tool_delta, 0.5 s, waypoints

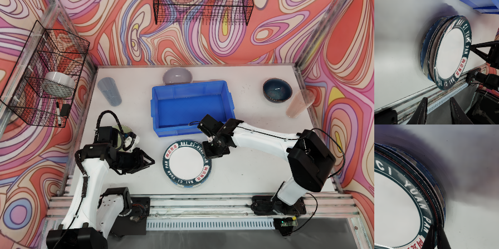R 85 842 309, -21 98 0, 96 20 21, 3. L -152 770 252, 66 74 14, 72 -67 16, 28. Camera 896, -1 88 48, 100 1 0

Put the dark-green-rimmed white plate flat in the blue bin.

R495503504498498500499 L497489555496500500499
